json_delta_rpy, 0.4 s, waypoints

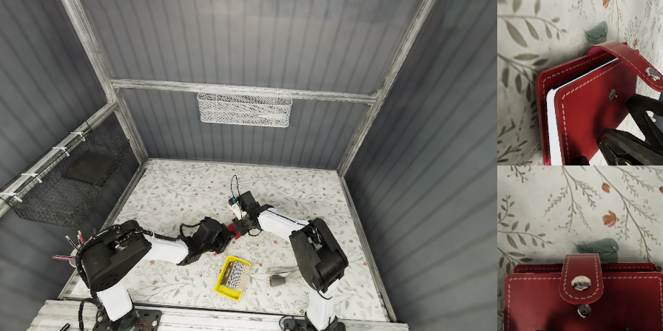R 353 -39 39, 32 31 -89, 69 -72 0, 44. L 310 -7 30, 56 -58 -59, 42 -42 80, 0. Camera -78 -69 843, 70 1 -71, 5 -100 3

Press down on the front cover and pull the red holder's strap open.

{"right": {"position": {"x": -38.2, "y": -38.3, "z": 32.8}, "rotation": {"roll": 6.9, "pitch": -7.4, "yaw": -0.1}, "grip": 0.52}, "left": {"position": {"x": -3.4, "y": 5.8, "z": 27.1}, "rotation": {"roll": 0.6, "pitch": 0.3, "yaw": -0.6}}}
